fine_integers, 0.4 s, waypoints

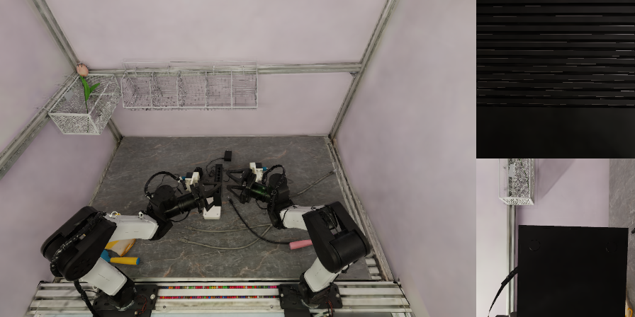R 333 -41 200, 41 91 0, -1 0 -100, 91. L 299 2 189, 42 -91 -2, 2 -2 100, 66. Camera -121 -73 878, 64 0 -77, 0 -100 -1
33276,-4054,20025,-15489,3326,-3255,9128,29886,220,18949,15628,3525,3303,6624

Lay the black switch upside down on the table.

33946,-3425,19201,-15536,3586,-3331,9194,29953,319,18862,15633,3541,3328,2538
